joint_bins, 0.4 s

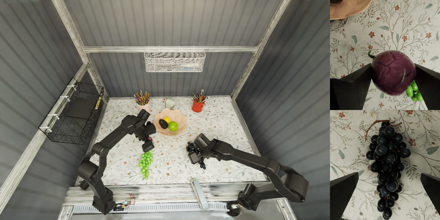R joints -11 87 53 -35 8 19, 249 -153 82, 36 16 -92, 42 -91 1, 86. L joints 25 104 86 -63 13 37, 309 157 132, 3 -28 -96, -92 -38 8, 49. Camera -69 56 898, 63 -1 -78, -3 -100 -1

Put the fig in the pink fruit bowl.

128 128 128 128 128 128 254 111 167 172 145 98 49 80
